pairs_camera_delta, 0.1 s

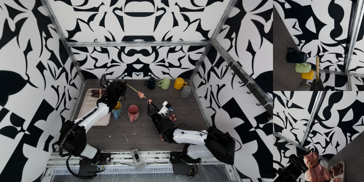R 87 78 760, -34 -83 45, 38 31 87, 16. L -83 -59 849, 31 -56 77, 19 -75 -63, 3. Camera 909, 1 -62 -78

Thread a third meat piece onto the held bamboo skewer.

R: position x=-1 y=-7 z=-10 rotation rx=+1.8 ry=-0.4 rz=+0.4 grip=-3 | L: position x=+0 y=+0 z=+0 rotation rx=+0.1 ry=+0.0 rz=-0.1 grip=-3
